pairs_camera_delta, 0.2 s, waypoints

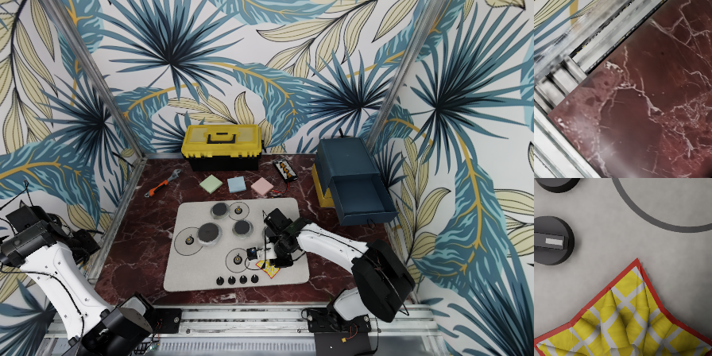R 16 293 830, -35 63 69, -20 -77 60, 18. L -520 215 665, -29 37 88, 68 -57 46, 52. Camera 888, 1 -62 -78

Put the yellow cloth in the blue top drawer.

R: position x=+1 y=-17 z=-22 rotation rx=-0.2 ry=+0.1 rz=-0.1 grip=-6 | L: position x=+0 y=+0 z=+0 rotation rx=+0.0 ry=-0.1 rz=+0.0 grip=+1
